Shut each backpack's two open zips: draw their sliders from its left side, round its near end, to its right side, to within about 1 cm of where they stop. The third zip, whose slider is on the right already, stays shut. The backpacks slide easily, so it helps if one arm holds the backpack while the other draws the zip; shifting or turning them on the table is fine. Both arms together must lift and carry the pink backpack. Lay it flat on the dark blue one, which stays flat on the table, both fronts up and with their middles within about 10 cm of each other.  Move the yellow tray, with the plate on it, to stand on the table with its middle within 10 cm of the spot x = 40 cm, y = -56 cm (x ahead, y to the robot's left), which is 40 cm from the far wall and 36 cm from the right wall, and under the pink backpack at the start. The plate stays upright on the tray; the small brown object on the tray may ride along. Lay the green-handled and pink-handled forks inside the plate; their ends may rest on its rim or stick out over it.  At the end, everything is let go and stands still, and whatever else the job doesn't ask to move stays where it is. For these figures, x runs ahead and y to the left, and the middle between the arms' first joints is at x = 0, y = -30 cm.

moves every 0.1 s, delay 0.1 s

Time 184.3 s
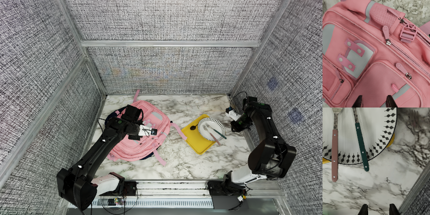C550 R615682354499599515593495537023 L473673350526588539490542410026

R485496497502494507500
R488499500501495505500
R492499500501497503500
R494499500501498502500
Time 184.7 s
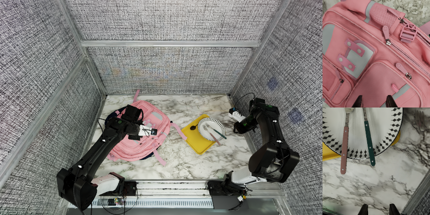C550 R613681354493598516591499541023 L473674350526588538490542410026

R496499500
R497499500
hold
hold
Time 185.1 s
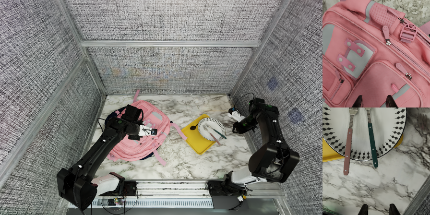C550 R612681354492598517591500542023 L473674350526589538490542410026

hold
hold
hold
hold
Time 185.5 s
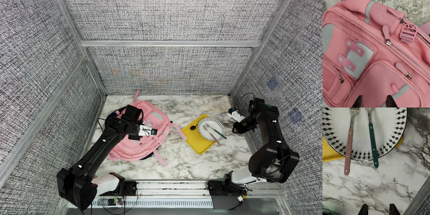C550 R612681354492598517591500542023 L473674350526589538490542410026

hold
hold
hold
hold
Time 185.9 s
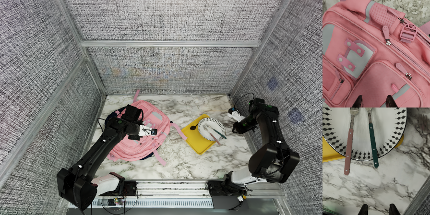C550 R612681354492598517591500542023 L473674350526589538490542410026

hold
hold
hold
hold
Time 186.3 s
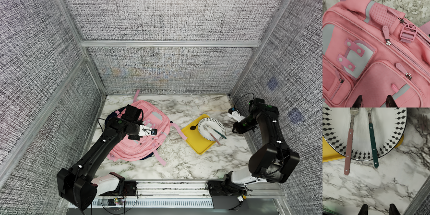C550 R612681354492598517591500542023 L473674350526589538490542410026

hold
hold
hold
hold
